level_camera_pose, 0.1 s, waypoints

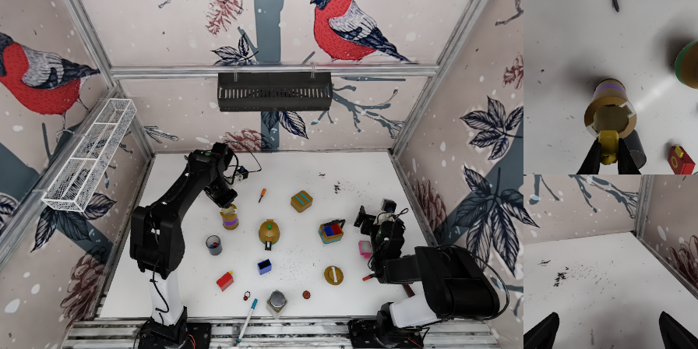R 397 785 478, 24 25 94, 97 1 -25, 91. L -129 746 490, 10 99 9, 71 -1 -70, 15. Camera 883, -1 77 64, 100 1 0
R599696369524525594597501475091 L468687372510599509571499430015

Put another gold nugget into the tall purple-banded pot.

L467687373510599509572500430009
